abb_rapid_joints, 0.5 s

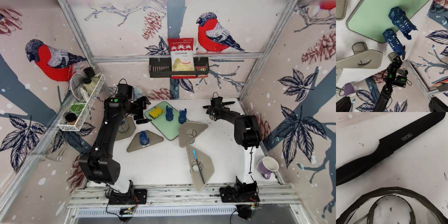R joints 8 126 89 -12 21 24, 559 -299 55, 64 -30 -71, -42 -91 0, 76. L joints -6 89 99 -65 32 -99, 364 179 301, 42 -57 -71, 88 6 47, 88. Camera -131 70 880, 65 1 -76, -1 -100 -2
T_ROB_R: MoveAbsJ [7.6,125.7,89.1,-11.8,21.5,23.7], vmax, fine, tool0;
T_ROB_R: g_MoveTo 75.9;
T_ROB_L: MoveAbsJ [-5.7,89.2,98.7,-65.1,32.0,-99.4], vmax, fine, tool0;
T_ROB_L: g_MoveTo 88.3;

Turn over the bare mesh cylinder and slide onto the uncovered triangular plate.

T_ROB_R: MoveAbsJ [9.0,120.7,92.8,-20.9,20.0,25.6], vmax, fine, tool0;
T_ROB_R: g_MoveTo 70.3;
T_ROB_L: MoveAbsJ [-5.7,89.2,98.7,-65.1,31.8,-99.5], vmax, fine, tool0;
T_ROB_L: g_MoveTo 88.8;
